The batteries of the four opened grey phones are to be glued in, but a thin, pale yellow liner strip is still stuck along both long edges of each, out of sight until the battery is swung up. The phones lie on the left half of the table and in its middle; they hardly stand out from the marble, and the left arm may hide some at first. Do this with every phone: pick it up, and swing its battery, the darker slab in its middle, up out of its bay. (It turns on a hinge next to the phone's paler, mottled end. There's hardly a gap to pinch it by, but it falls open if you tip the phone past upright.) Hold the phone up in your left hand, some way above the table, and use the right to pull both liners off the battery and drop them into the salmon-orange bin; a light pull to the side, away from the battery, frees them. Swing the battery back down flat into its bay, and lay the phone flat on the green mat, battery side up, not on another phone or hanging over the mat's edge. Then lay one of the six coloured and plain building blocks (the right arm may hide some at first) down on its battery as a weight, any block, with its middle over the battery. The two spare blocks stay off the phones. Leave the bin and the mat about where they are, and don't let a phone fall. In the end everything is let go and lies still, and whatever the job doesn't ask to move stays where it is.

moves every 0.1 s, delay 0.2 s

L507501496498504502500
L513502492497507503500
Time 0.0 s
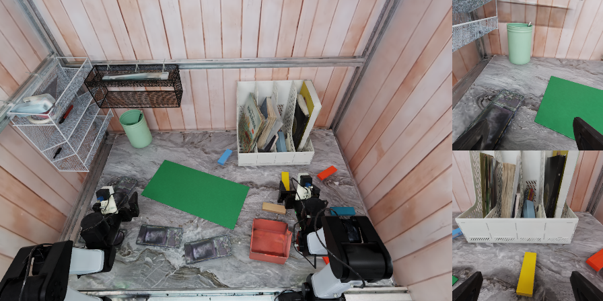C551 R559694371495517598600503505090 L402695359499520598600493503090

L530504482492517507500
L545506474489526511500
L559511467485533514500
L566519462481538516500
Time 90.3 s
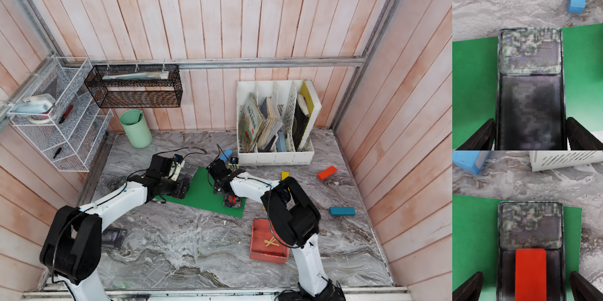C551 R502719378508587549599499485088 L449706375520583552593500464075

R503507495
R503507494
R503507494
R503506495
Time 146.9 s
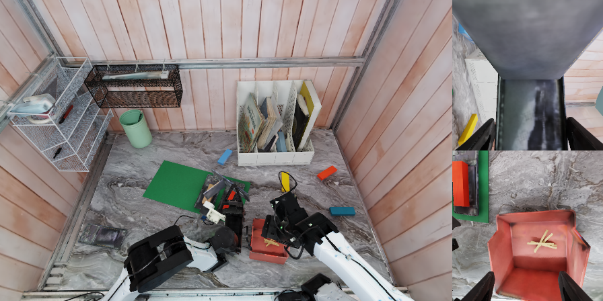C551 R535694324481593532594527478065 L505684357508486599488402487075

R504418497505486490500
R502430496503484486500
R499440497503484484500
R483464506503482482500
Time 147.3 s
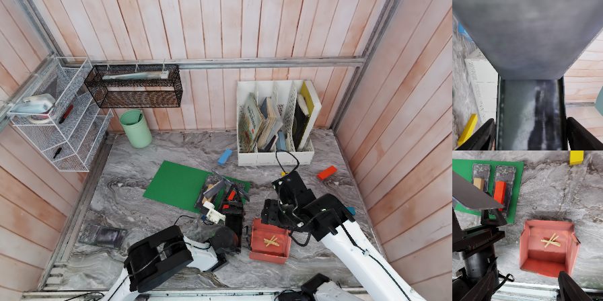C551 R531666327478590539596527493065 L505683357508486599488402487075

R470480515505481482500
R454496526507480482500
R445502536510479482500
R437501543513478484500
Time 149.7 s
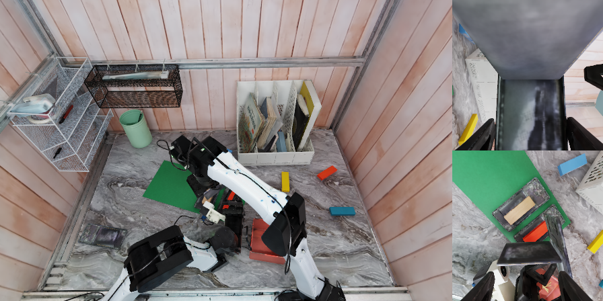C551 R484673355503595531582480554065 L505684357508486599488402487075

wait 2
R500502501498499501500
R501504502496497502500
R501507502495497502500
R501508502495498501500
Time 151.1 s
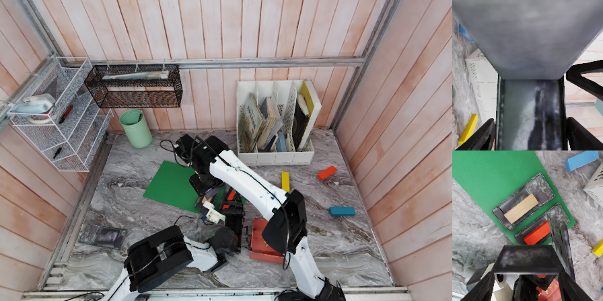C551 R484676357501596526581484557065 L505684357508486599488402487075

hold
R500497500
R500496500
R500496499
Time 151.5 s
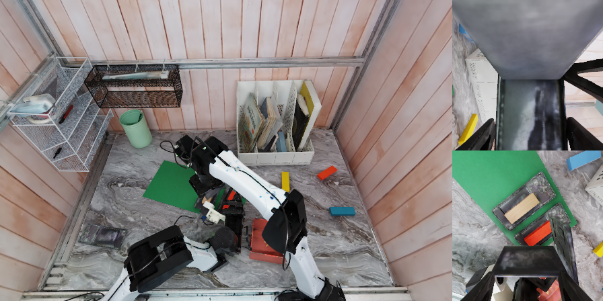C551 R484677356501597526581484557065 L505684357508486599488402487075

R501498500
R501499500
R502500500
R502500500
R502500500
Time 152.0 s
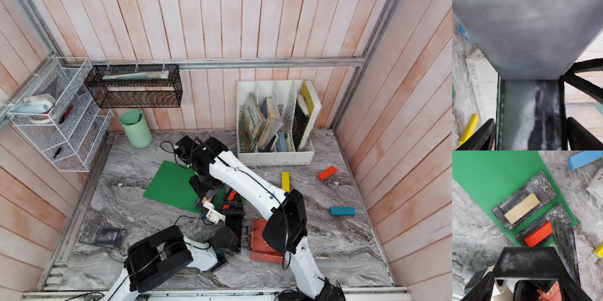C551 R484678356501597525581484557065 L505684357508486599489402487075

R502502500
R502501500
R502501500 L501498500
L500498500
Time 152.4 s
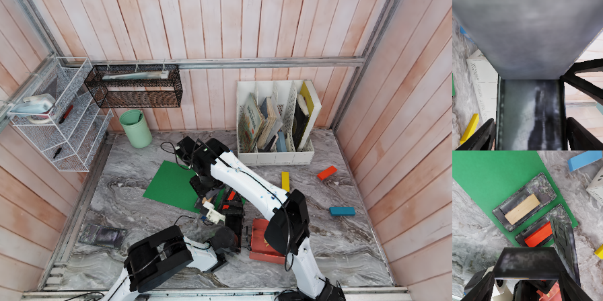C551 R484678356500596526581485557065 L505684357508486599489401487075

L500498500
L500498500
L501498500
L500498500
L500498500
hold
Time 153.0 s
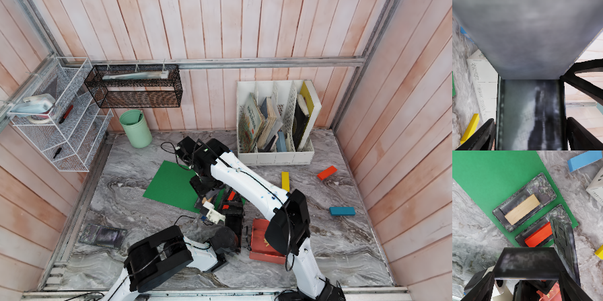C551 R484678357499596527581485557065 L505684357509486599489401487075

hold
L500498500
L500498500
L500498500
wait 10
R500501500500500500477
R500501500500500500477
R498501499499500500487
R498501498499500500492
R498501499499500500492
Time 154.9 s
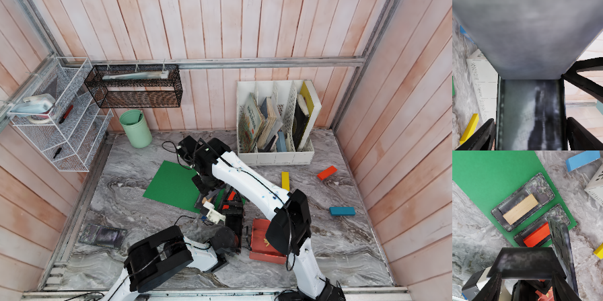C551 R485678357500596527581485557051 L505684357508486599489401487075

R497501499500500500492
R496493498
R496485498
R495472497505499504490
R495463495510499507490 L499507500
R493453495516498512490 L499510500497501502490
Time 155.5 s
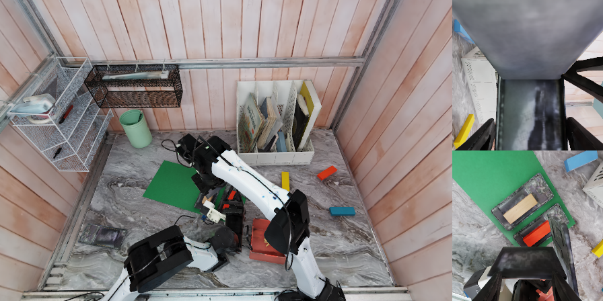C551 R485675357500596526581484557051 L505681357508483598487402484075

R492439494521497516490 L499511500497501502490
R492436495521497517490 L500513500496501503490
R490438497520498517490 L499520502495500505490
R490448499517498514490 L499529504493499507490
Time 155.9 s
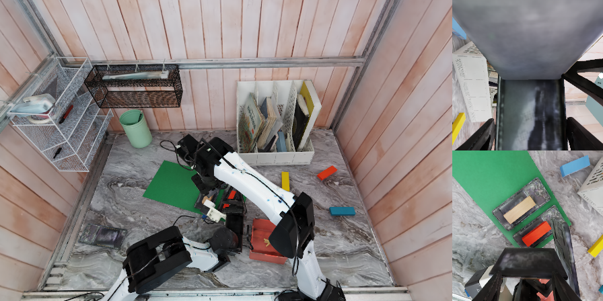C551 R485670355496594534581483557051 L506676355509480597482403481075

R493467502512499509490 L499520503496499506490
R495487505507500504490 L500507502499499503490
R495494505505500502490 L500498500
R495494505505500502490 L500494500
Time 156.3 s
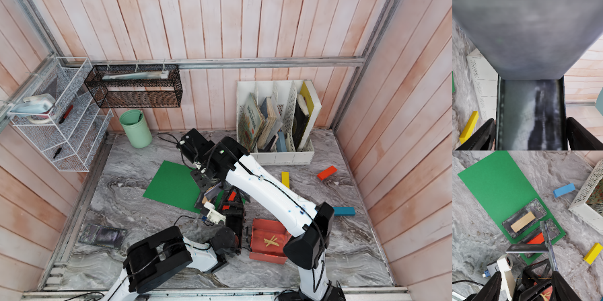C551 R484659354485589544581486557051 L505685356509487599488401489075

R495492505505500502490 L500494500
R495493504504500502490 L500494500
R497494502503500502490 L500495500
R498495500 L500495500
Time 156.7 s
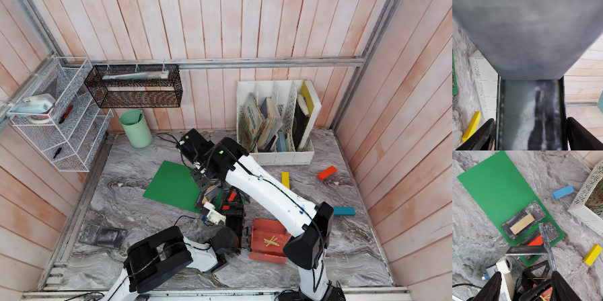C551 R483658355485588546582485556051 L505685356509487599489401488075

R499496500 L500496500
R500497499 L501497500
R501498499 L501498500
R501498499
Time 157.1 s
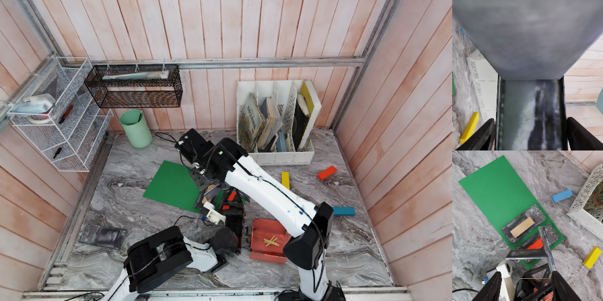C551 R482658355484587547582485556051 L505684356509486599488402487075

R501498499
R501498499
R501499499
hold
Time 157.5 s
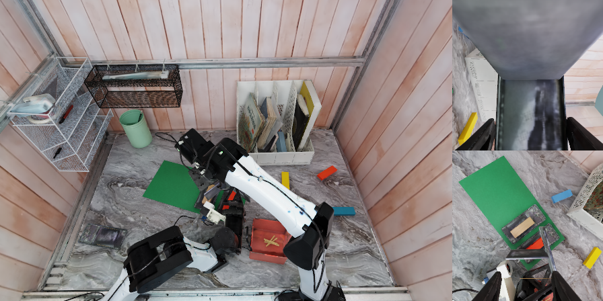C551 R482657355484587547582485556051 L505683356509486599488402487075

hold
hold
hold
hold
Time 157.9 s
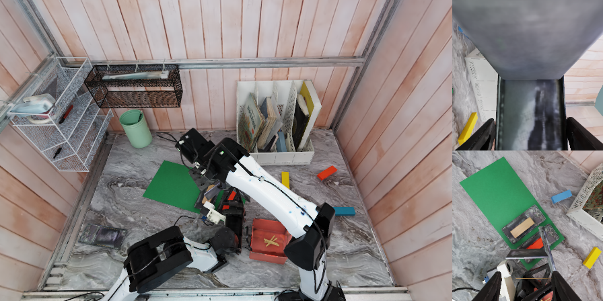C551 R483657355484587547582485556051 L505683356509486599488402487075

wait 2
R508501495498503501490 L497500501500500505490
R516502491497506503490 L494499503500499510490
R536502479494514507490 L485498506501497525490
R552500471492520512490 L477496509501495538490
R565499464491522514490 L469494512500496548490
R570497463492522515490 L467486513500498552490
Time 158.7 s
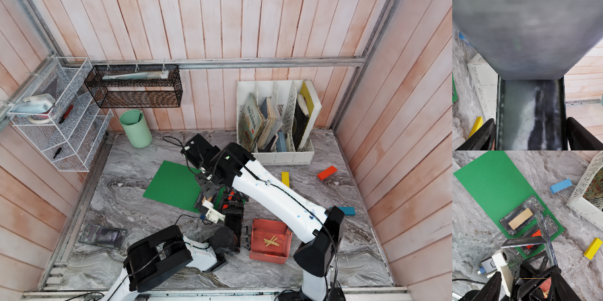C551 R492660348487589544586488550051 L502686358508488599506401487075

R569500462492521514490 L468485512496506549490
R568504461491519513490 L470492512492511547490
R561516464490517511490 L471503511485517543490
R555526465489516509490 L473513510481521540490
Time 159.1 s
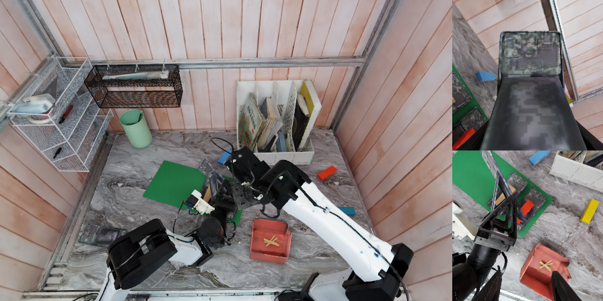C551 R517657335484589544595503530051 L489684363511496599551415491075

R535547474488514508490 L473520508477523539490
R520563482488513509490 L473525505475524538490
R505571492489512509490 L473528502473524538490
R497569501492512510490 L473527501473524537490
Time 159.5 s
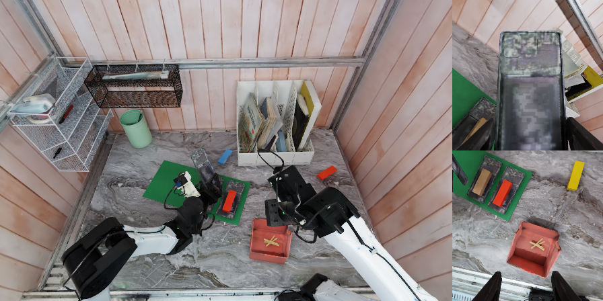C551 R535670324485591538599511512051 L478686370523520595578438495075

R492552507497511511490 L474521502474524535490
R491539510500510511490 L472516501475524534490
R490523511502507509490 L469520500476523533490
R491514511502504507490 L466527499476523533490
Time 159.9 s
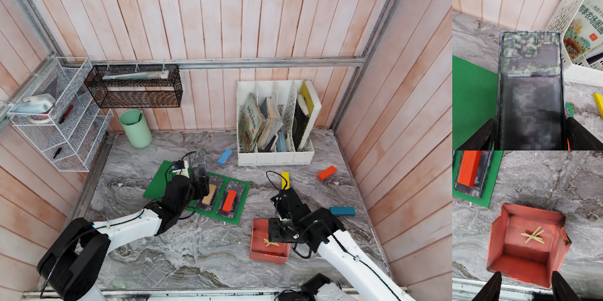C551 R537692321485594531599516501051 L468694375527554580594467490075

R492508509501503505516 L469540496478520530490
R494505507500502504516 L472551493478517527490
R496504504499502503512 L480544489483513520490
R497503503499501502500 L487528491488510513490
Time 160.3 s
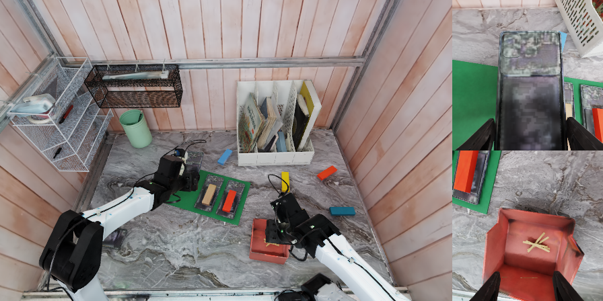C551 R535696323482592534598520499065 L457702378520575563597492478075

R498503501 L493508495495506507490
R499503501498501502500 L497496500499503502490
R499503501498501502500 L499493502
R499503500 L499494502
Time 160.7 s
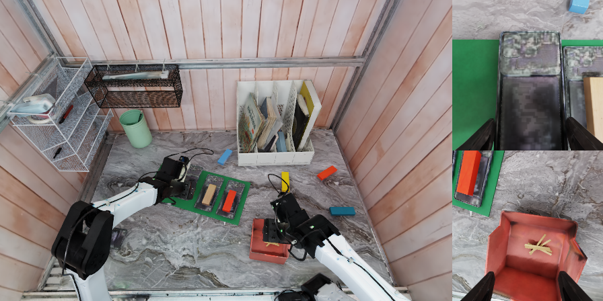C551 R535696324481592535598521499065 L455710376516583553595501470075

R498502500 L498494501
R499502499 L498494502
L498495502
L499495501
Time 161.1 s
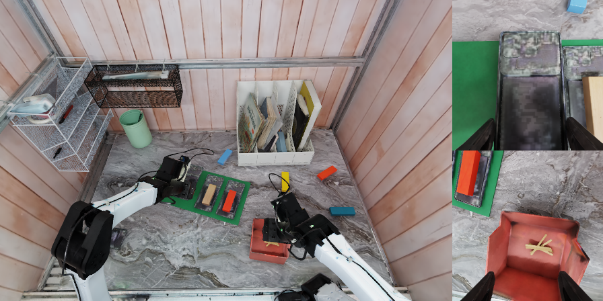C551 R535696324480592534597522498065 L454710376517583552595501469075

L500496500
L501496500
L501496500
L501496500
L501496500
L501496500
L501496500
L501496500
L501497500
L501497500
L501497500
L501498500
L500499500
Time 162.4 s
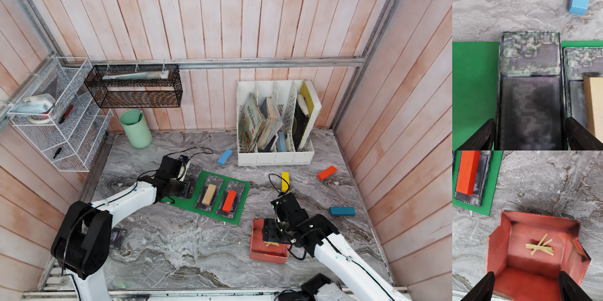C551 R535697324480592534597522497065 L454709376516583553595501469075

hold
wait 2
R505494503500505498500 L501507500
R510489505500509497500 L502513500
R525477512501519494500 L502520500
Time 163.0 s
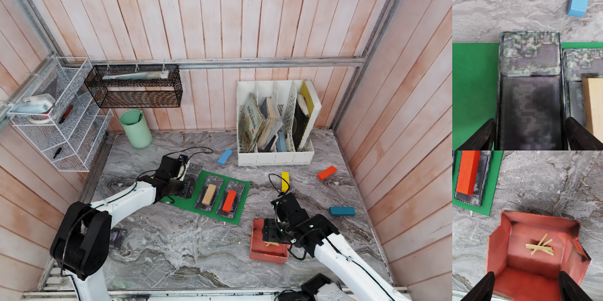C551 R535696324480592534597523497065 L454709376517583553595500470075

R538465520502529491500 L502529499
R553471527503537488500 L501534498
R562484527502540486500 L501537497
R569498525500542484500 L501537497497500502490
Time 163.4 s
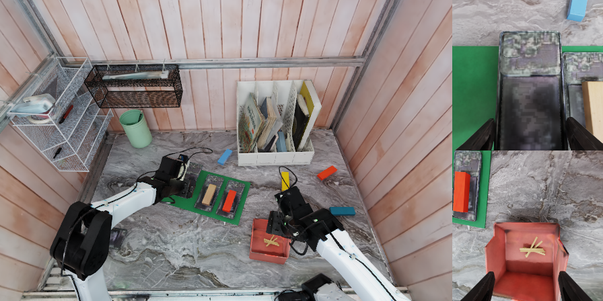C551 R542689330492592539595519475065 L454710377518581555595500470075

R569501526500542484500 L500535496497500502490
R567502529503542484490 L500531496498500502490
R566503532505542484490 L499529496498500502490
R565508534507542483494 L499526496497500502490
